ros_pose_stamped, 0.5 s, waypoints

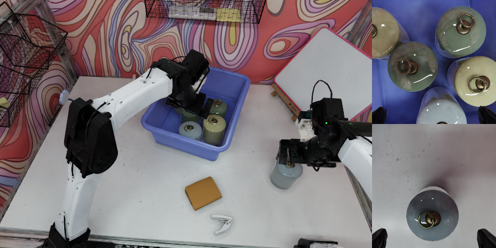R 264 -304 140, 36 0 -93, -1 -100 0, 93. L 433 8 151, 40 -20 -89, -42 -91 1, 93. Camera -123 -3 736, 64 4 -77, 6 -100 0
right_pose: {position: {x: 0.2642, y: -0.3035, z: 0.1402}, orientation: {x: -0.983, y: 0.003, z: -0.183, w: 0.000}}
right_gripper: {position: 0.0931}
left_pose: {position: {x: 0.4334, y: 0.0082, z: 0.1511}, orientation: {x: 0.951, y: -0.206, z: 0.222, w: 0.055}}
left_gripper: {position: 0.0934}

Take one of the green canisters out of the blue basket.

right_pose: {position: {x: 0.2640, y: -0.3035, z: 0.1402}, orientation: {x: -0.983, y: 0.003, z: -0.182, w: 0.000}}
right_gripper: {position: 0.0936}
left_pose: {position: {x: 0.4834, y: 0.0117, z: 0.1636}, orientation: {x: 0.953, y: -0.160, z: 0.254, w: 0.044}}
left_gripper: {position: 0.0932}
